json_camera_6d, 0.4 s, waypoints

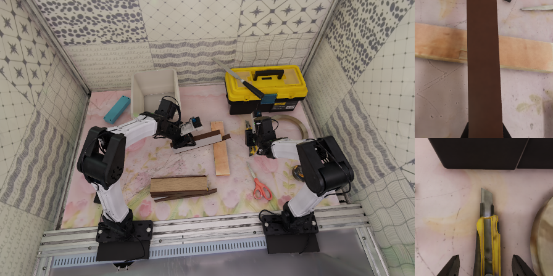R 205 -21 1027, -9 -24 97, 99 -10 7, 52. L -63 16 964, 65 33 68, 21 79 -58, 22. Camera 920, 0 -52 -85
{"right": {"position": [0.205, -0.021, 1.027], "rotation": [-0.080, -0.966, -0.244, 0.993, -0.099, 0.070], "gripper": 0.052}, "left": {"position": [-0.063, 0.016, 0.964], "rotation": [0.731, -0.519, -0.443, 0.206, 0.787, -0.582], "gripper": 0.022}}

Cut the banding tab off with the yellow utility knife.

{"right": {"position": [0.208, -0.015, 1.033], "rotation": [-0.042, -0.979, -0.199, 0.998, -0.049, 0.031], "gripper": 0.051}, "left": {"position": [-0.069, 0.005, 0.971], "rotation": [0.744, -0.479, -0.465, 0.220, 0.834, -0.507], "gripper": 0.000}}
